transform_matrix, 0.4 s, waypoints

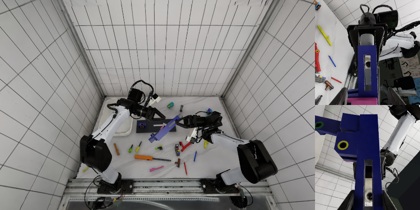R 258 -47 304, -7 99 8, -46 -10 88, 32. L 272 34 323, -22 -94 -24, -49 -11 87, 47. Camera -120 61 893, 65 0 -76, 0 -100 0
right matrix: -0.886 -0.458 -0.071 0.258 -0.026 -0.104 0.994 -0.047 -0.463 0.883 0.080 0.304; gripper: 0.032
left matrix: 0.844 -0.488 -0.224 0.272 -0.312 -0.107 -0.944 0.034 0.436 0.866 -0.243 0.323; gripper: 0.047

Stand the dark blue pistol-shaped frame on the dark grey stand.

right matrix: -0.886 -0.457 -0.071 0.258 -0.026 -0.104 0.994 -0.047 -0.462 0.883 0.080 0.304; gripper: 0.000
left matrix: 0.859 -0.454 -0.237 0.270 -0.314 -0.101 -0.944 0.037 0.405 0.885 -0.229 0.319
